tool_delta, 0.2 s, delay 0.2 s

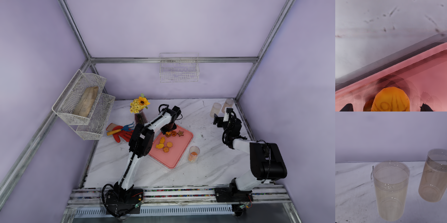R 374 753 577, 1 24 97, 100 0 -1, 93. L -6 872 525, -11 98 16, 86 2 50, 59. Camera 899, 0 78 63, 100 0 0

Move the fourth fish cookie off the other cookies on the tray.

R500500500500500500501 L500500500500500500458
